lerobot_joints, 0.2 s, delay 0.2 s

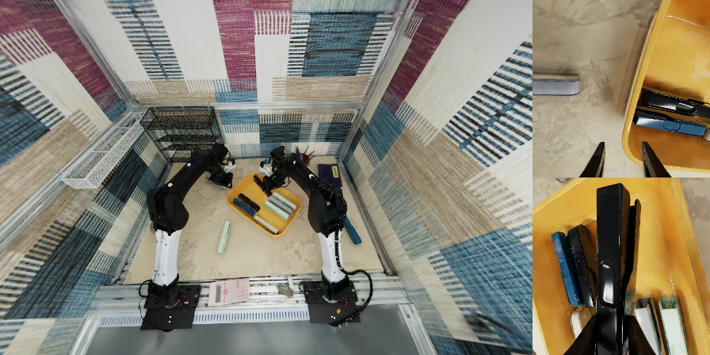R joints 21 125 112 -62 -23 -6, 428 -69 114, 8 46 -88, 52 -78 -36, 29. L joints -19 132 129 -78 7 5, 449 131 120, 10 -17 -98, -41 -90 11, 32. Camera -49 -65 794, 63 0 -78, -2 -100 -1
{"right_j1.pos": 21.5, "right_j2.pos": 124.6, "right_j3.pos": 111.8, "right_j4.pos": -61.5, "right_j5.pos": -23.1, "right_j6.pos": -6.2, "right_grip.pos": 31, "left_j1.pos": -18.8, "left_j2.pos": 131.6, "left_j3.pos": 129.0, "left_j4.pos": -78.3, "left_j5.pos": 7.4, "left_j6.pos": 4.7, "left_grip.pos": 35}

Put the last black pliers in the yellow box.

{"right_j1.pos": 25.2, "right_j2.pos": 137.1, "right_j3.pos": 133.0, "right_j4.pos": -76.2, "right_j5.pos": -28.0, "right_j6.pos": -19.1, "right_grip.pos": 0, "left_j1.pos": -14.7, "left_j2.pos": 131.0, "left_j3.pos": 128.0, "left_j4.pos": -74.7, "left_j5.pos": 6.5, "left_j6.pos": -14.5, "left_grip.pos": 47}
